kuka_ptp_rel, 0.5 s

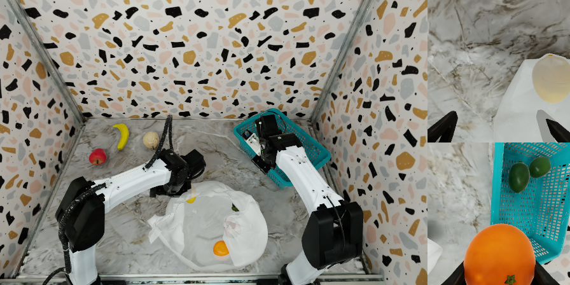R joints 12 92 81 -54 15 -32, 381 -265 182, 46 -17 -87, 55 -71 43, 61. L joints -46 112 91 -70 -21 -50, 296 86 104, 25 26 -93, 11 -97 -24, 90. Camera -121 -55 888, 63 -2 -77, -1 -100 1

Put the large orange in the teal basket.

R: PTP_REL {A1 -12.94, A2 9.14, A3 12.19, A4 -2.98, A5 -0.79, A6 0.94}
R: GRIP(50.2)
L: PTP_REL {A1 -18.30, A2 6.89, A3 9.81, A4 0.46, A5 0.22, A6 -18.28}
L: GRIP(90.7)
